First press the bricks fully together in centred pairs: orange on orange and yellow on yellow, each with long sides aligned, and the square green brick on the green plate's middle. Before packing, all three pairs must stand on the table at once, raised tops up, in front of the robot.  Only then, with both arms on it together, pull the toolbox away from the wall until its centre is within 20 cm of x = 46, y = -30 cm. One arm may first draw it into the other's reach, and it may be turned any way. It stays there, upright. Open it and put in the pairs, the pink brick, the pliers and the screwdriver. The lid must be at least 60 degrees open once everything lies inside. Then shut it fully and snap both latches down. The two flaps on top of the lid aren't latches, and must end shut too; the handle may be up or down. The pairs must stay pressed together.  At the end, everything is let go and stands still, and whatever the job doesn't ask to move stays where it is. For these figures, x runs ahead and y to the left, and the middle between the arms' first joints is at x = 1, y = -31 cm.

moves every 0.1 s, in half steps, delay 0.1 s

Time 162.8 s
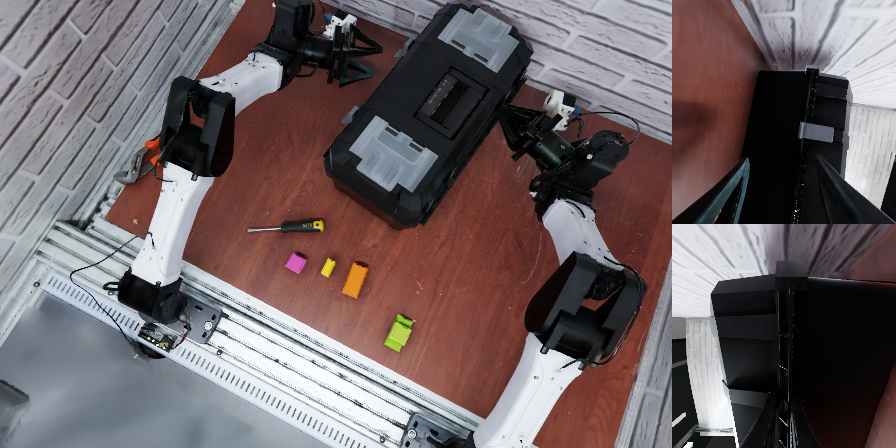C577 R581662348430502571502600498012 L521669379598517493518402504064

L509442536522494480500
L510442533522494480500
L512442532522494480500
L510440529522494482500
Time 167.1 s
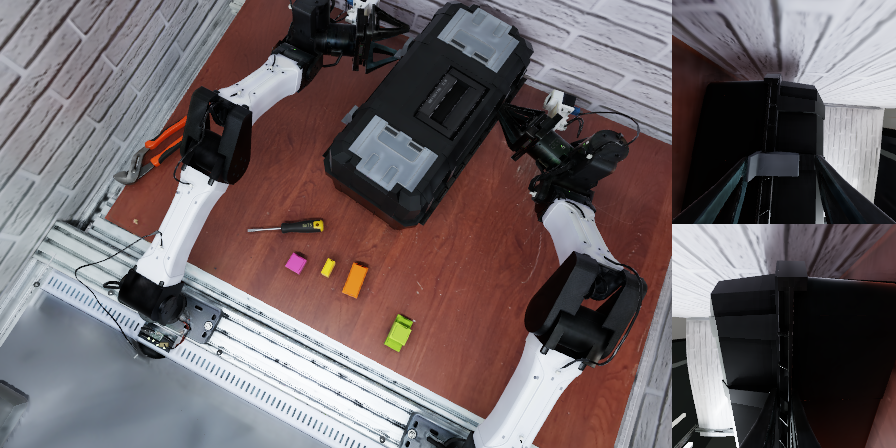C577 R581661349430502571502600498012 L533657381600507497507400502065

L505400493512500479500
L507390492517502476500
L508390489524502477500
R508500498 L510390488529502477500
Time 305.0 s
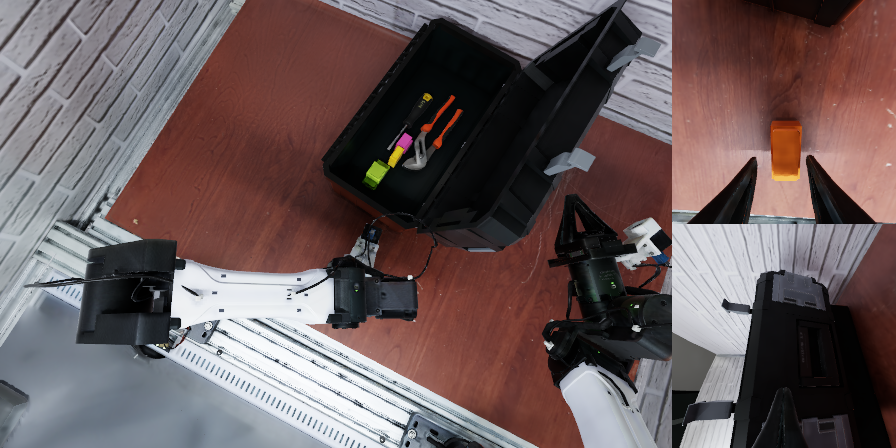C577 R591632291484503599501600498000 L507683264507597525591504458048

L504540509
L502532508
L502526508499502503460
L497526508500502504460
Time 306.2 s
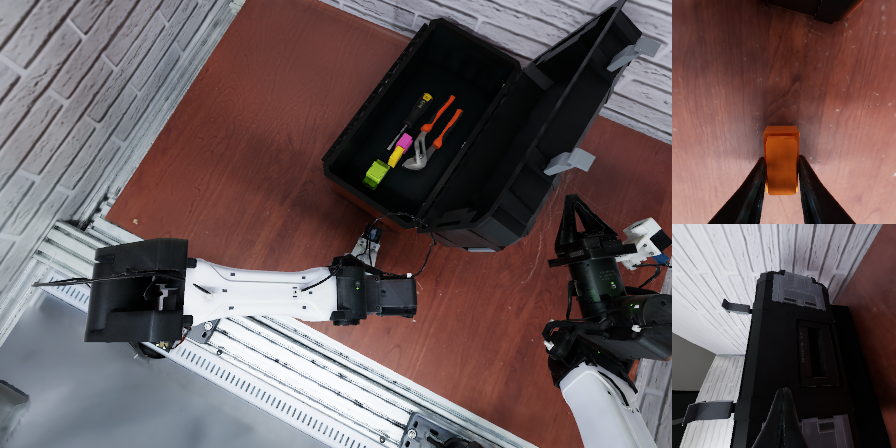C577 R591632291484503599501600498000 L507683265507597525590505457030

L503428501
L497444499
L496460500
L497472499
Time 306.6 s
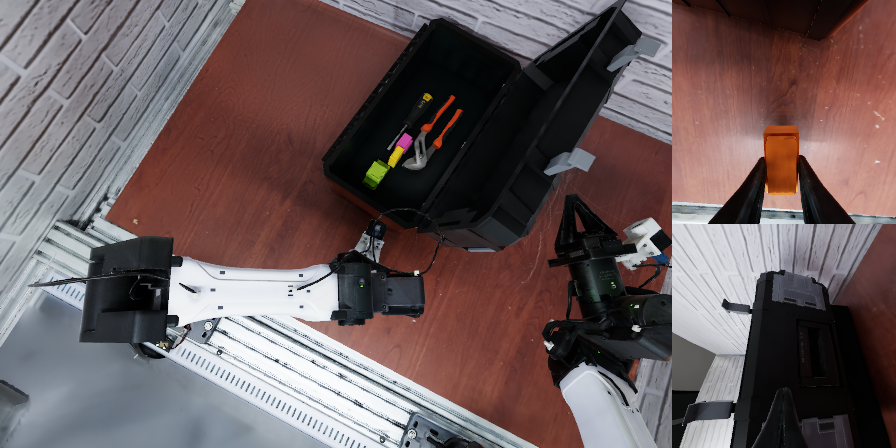C577 R591632291484503599501600498000 L508678265506597525590506457030

L502474499
L504474498
L506474499
L506476499
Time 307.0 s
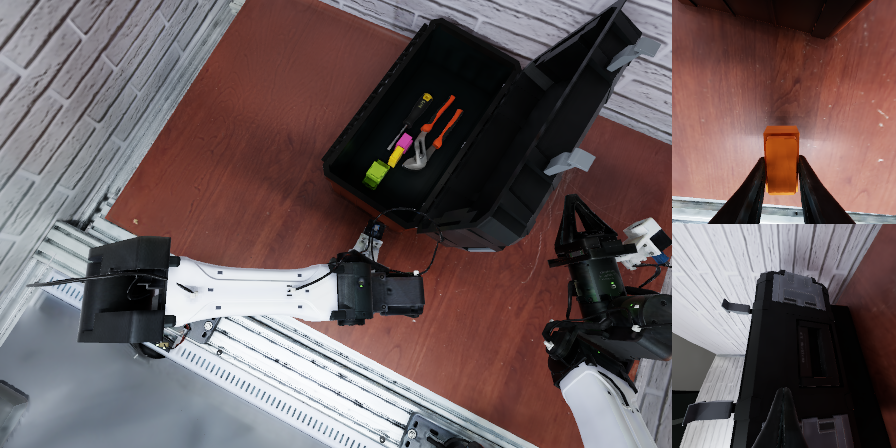C577 R591632291484503599501600498000 L507677265505597525590506457030

L506482499
L502492499
hold
hold
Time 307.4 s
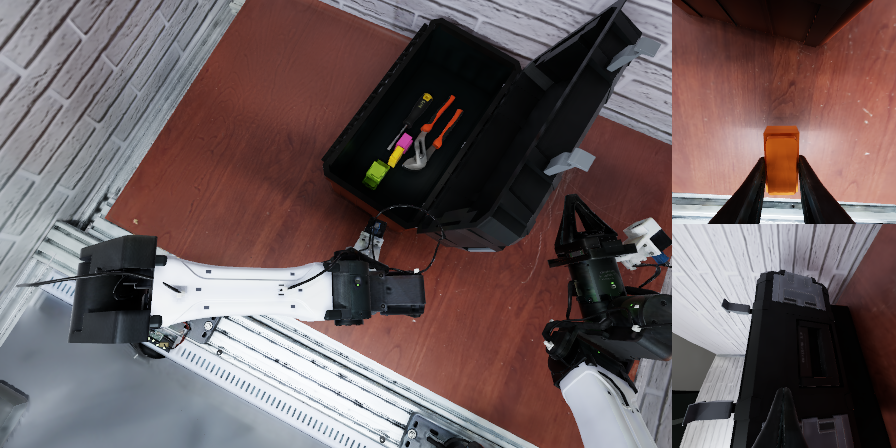C577 R591632291484503599501600498000 L508674265507597524590504457030

hold
hold
L503476505503502501490
L503448510504506500490
L515418539505510497490
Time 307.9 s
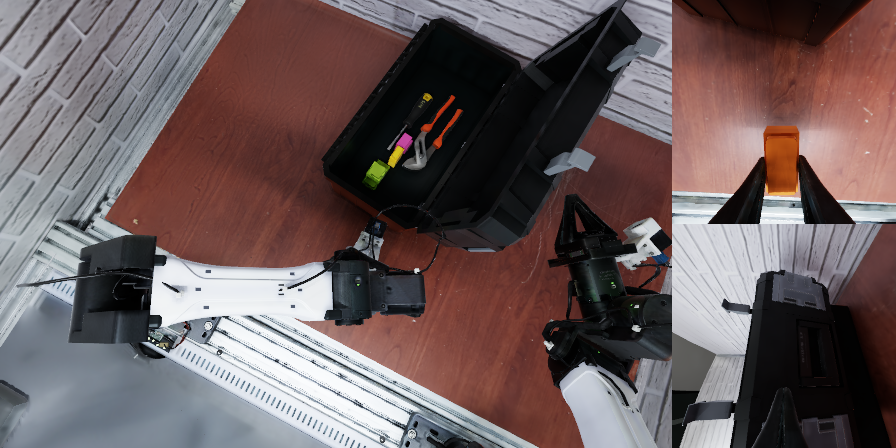C577 R591632291484503599501600498000 L508672265507597524590504456030

L521404570510516497490
L522416585511516499490
L518438582510516502490
L516458573510518506490
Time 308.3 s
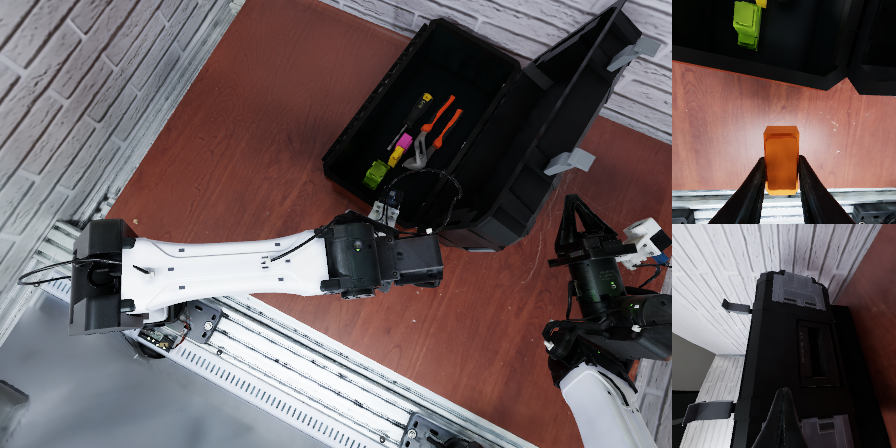C577 R591632291484503599501600498000 L514656277515595527588499453030

L510484547507514510490
L518496549505514511490
L523504556505512511490
L533498571504512509490
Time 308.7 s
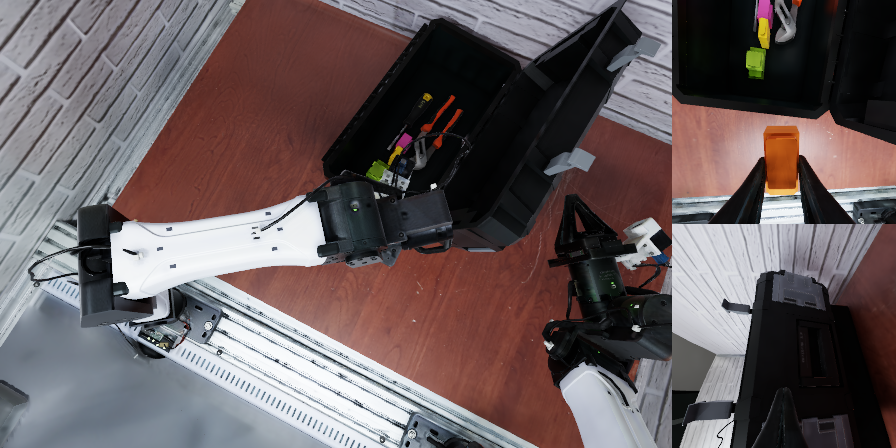C577 R591632291484503599501600498000 L517649286516595528585502448030

L525500555504508507490
L527508554504510507490
L528516556502512508490
L539520570501512506490
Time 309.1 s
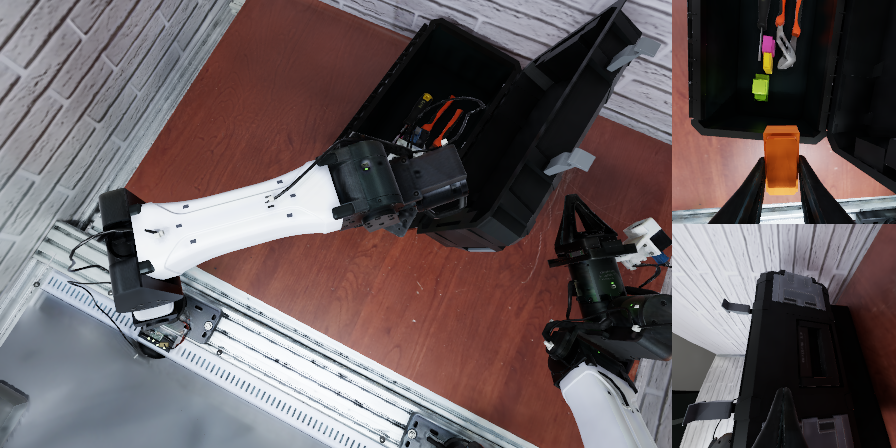C577 R591632291484503599501600498000 L521646296517594530584503445030

L530524556501510506490
L528540551497512508490
L530554548495514509490
L542566557495514507490
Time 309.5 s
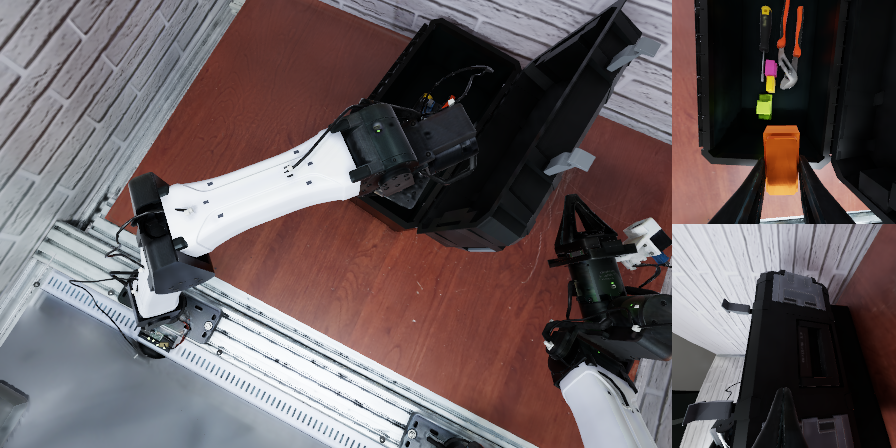C577 R591632291484503599501600498000 L526647306518594530581503442031

L529560546495510507490
L520576528493508508490
L517586512491508509490
L522604509490508507490
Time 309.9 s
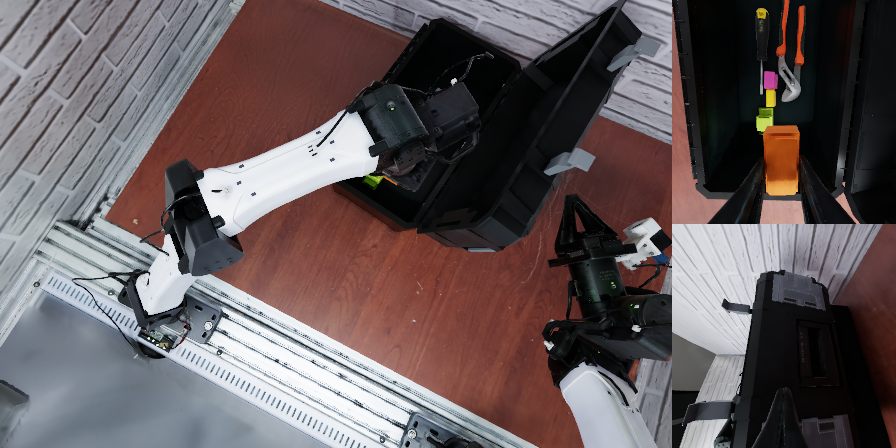C577 R591632291484503599501600498000 L528653313516595528580504440031

L521596510492506506490
L515608508492502506490
L515602504493502504490
L516604501495500503490
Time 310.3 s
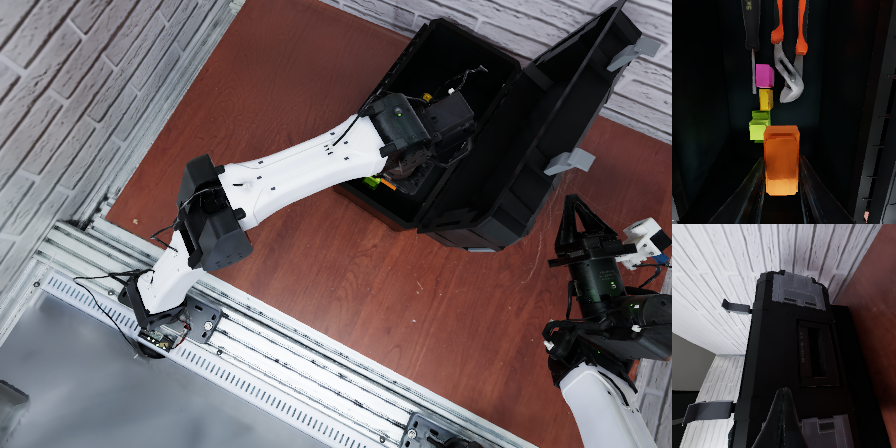C577 R591632291484503599501600498000 L529665314513596524578505438031

L519596502
L517588503
L515578504
L513570503
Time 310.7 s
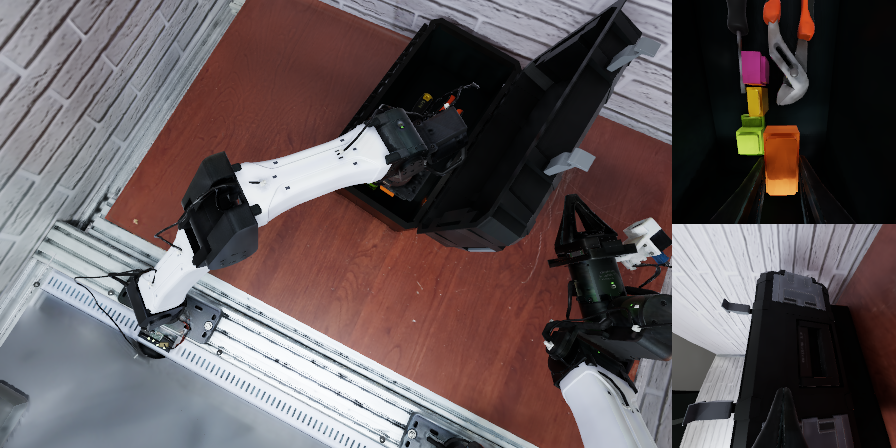C577 R591632291484503599501600498000 L529674314512597522578505438031

L512566501
L512560501
L509560500
L506560499
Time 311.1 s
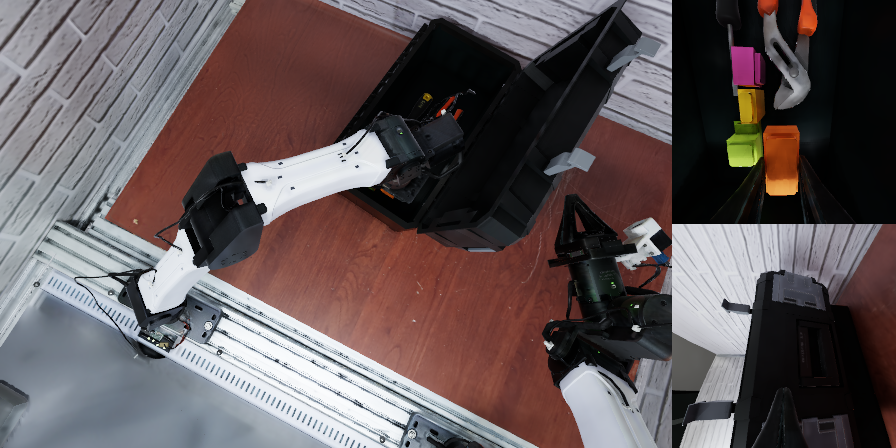C577 R591632291484503599501600498000 L530677314513596523578504438031

L504562498
L504562498
L504556498
L504550498
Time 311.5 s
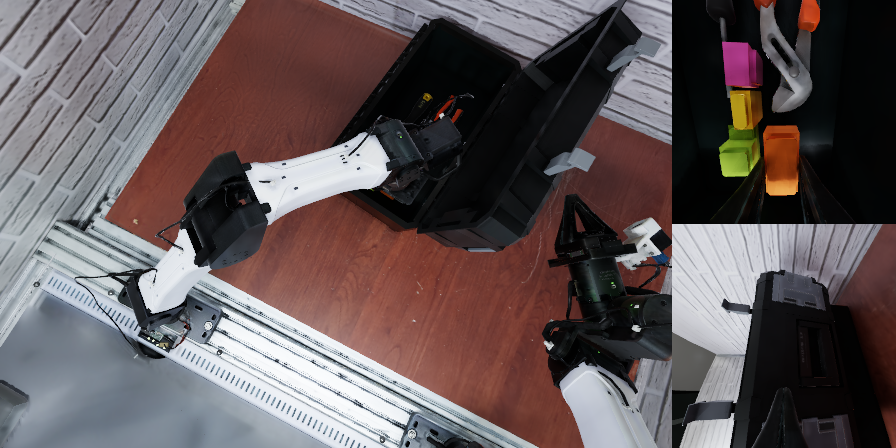C577 R591632291484503599501600498000 L530680314513596523578504438031

L503546496
L503544496
L501544497496500504490
L500544496496500504490
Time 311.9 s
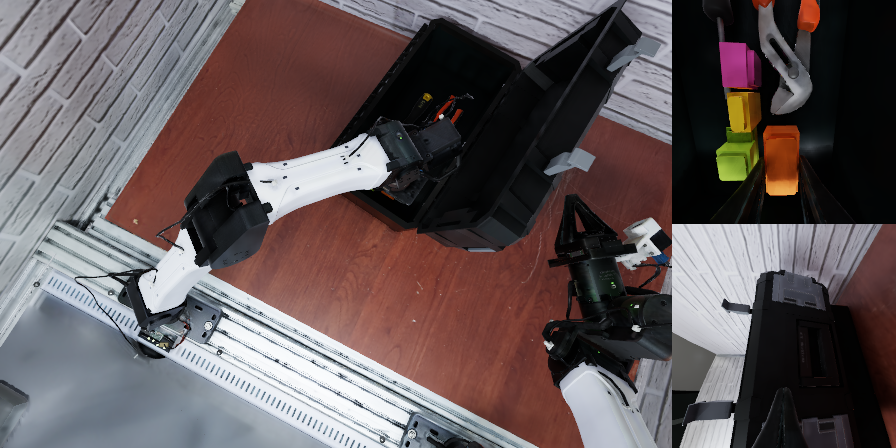C577 R591632291484503599501600498000 L531680314514596523578504438031

L498538496496500504490
L499522498
L499516498
L499516498
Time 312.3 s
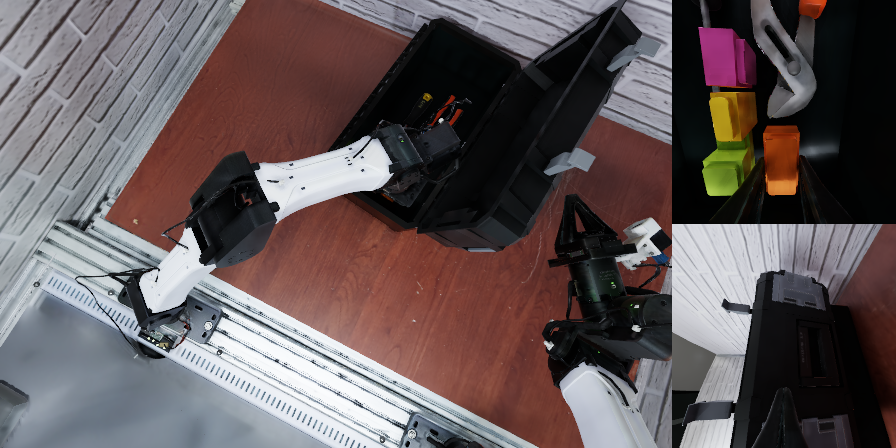C577 R591632291484503599501600498000 L531683314513597522578504438031

L499514498499498503514
L499514498499500503513
L499514498499500503512
hold
L499494498
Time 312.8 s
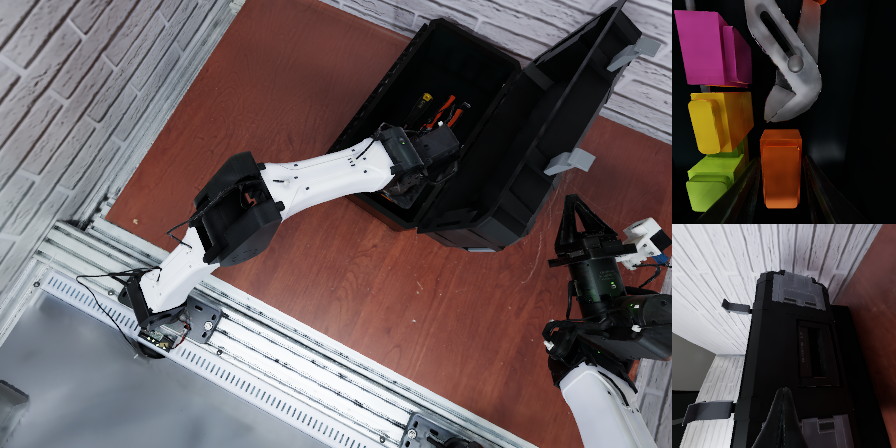C577 R591632291484503599501600498000 L531686314512597521578504438042

L499494498
L498466496499502498500
L496436497497506495500
L496390497502516486500
L496344500504524476500
L498348501506520477500
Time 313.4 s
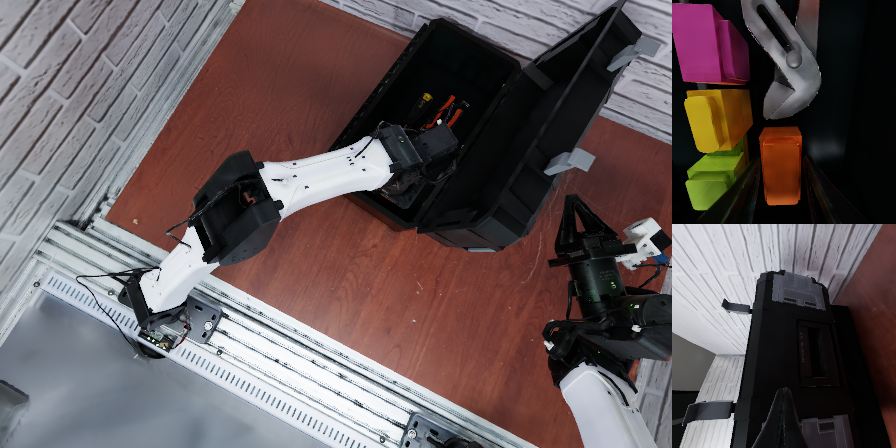C577 R591632291484503599501600498000 L530683313513597518575502434042

L501336506513524467500
L496348506517528462500
L495360507517532458500
L501354515523534451500
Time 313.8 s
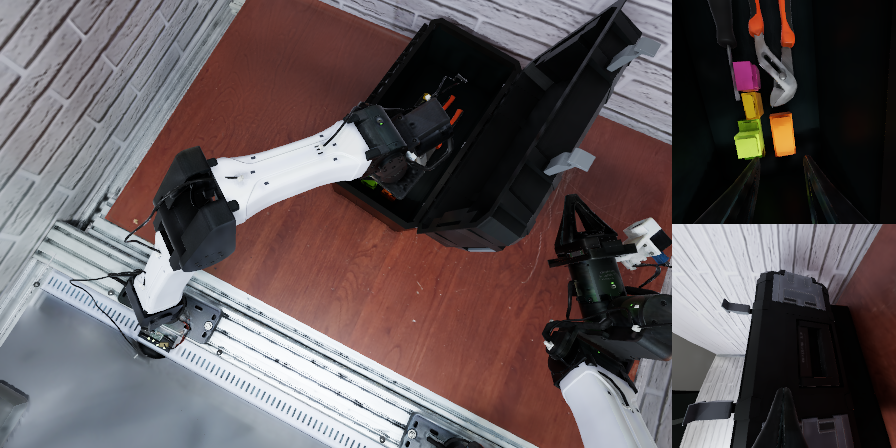C577 R591632291484503599501600498000 L527667313527594519568495427042

L513350522526536445500
L515352522527536442500
L517358521529538441494
L514360520529538441494
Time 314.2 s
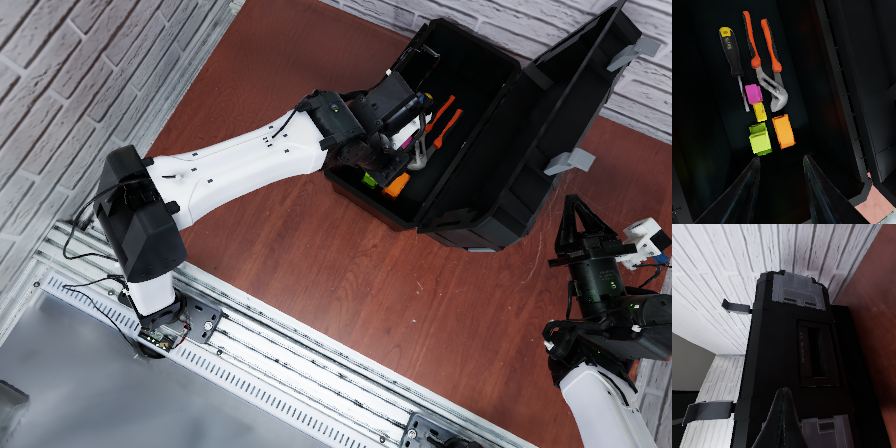C577 R591632291484503599501600498000 L526655317548585519555487418041

L513360518531538440492
L514356515530538438495
L512352512532538438492
L512350510532540438494
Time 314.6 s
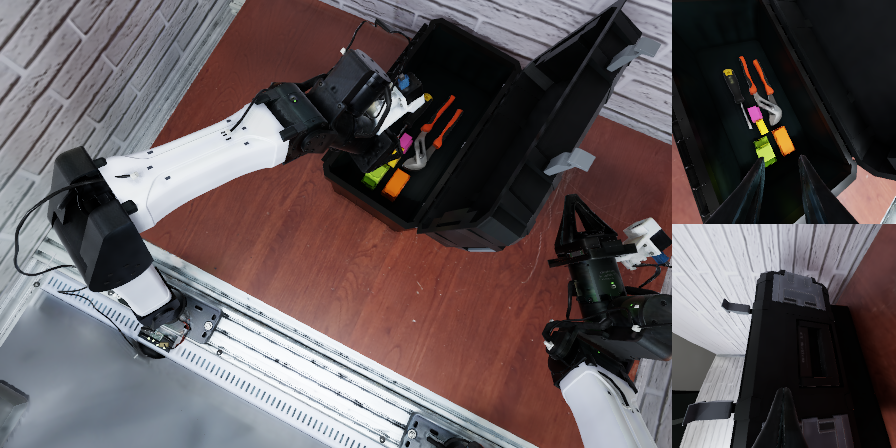C577 R591632291484503599501600498000 L525646320568572517540483410031

L506348508533540437492
L503348505533540437495
L499348503533540437492
L497346499533542437495
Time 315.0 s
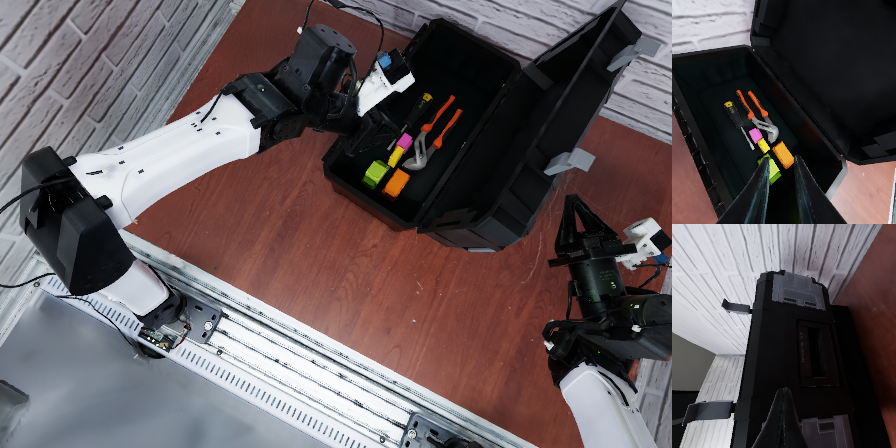C577 R591632291484503599501600498000 L523636324584553510523482404021

L494346496535542436493
L489346492536542438495
L486348489536542438500
L487348487536542438500
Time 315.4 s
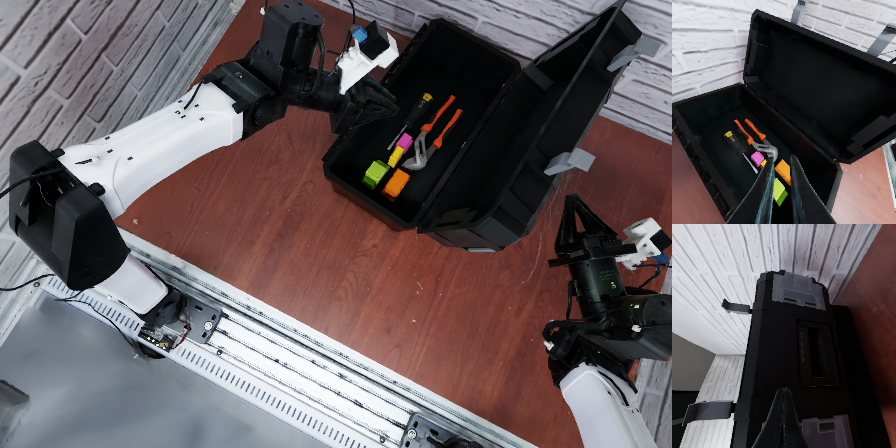C577 R591632291484503599501600498000 L522625328595531500505486401014

L508364480533540446500
L530384474530536452500
L530412474522526467500
L518422478519516475500
